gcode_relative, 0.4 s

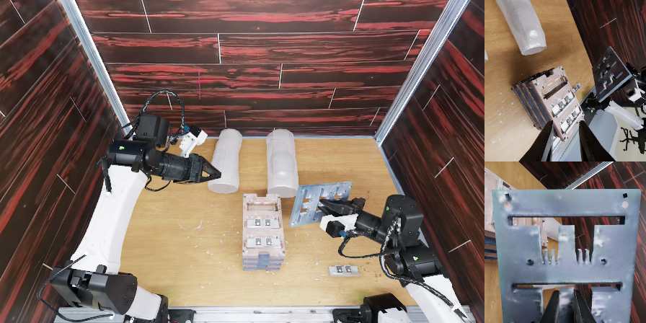R 237 -163 270, 64 72 -27, 54 -17 82, 12. L 289 135 341, 19 -80 -57, -39 -60 70, 23. Camera -111 57 890, 63 0 -78, 0 -100 -1

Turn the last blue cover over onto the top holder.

T1 G91 G1 X-18.0 Y77.7 Z52.7 A-3.6 B-18.0 C18.9 S0.0
T2 G91 G1 X4.1 Y-22.1 Z23.9 A-11.5 B2.1 C-3.0 S22.6
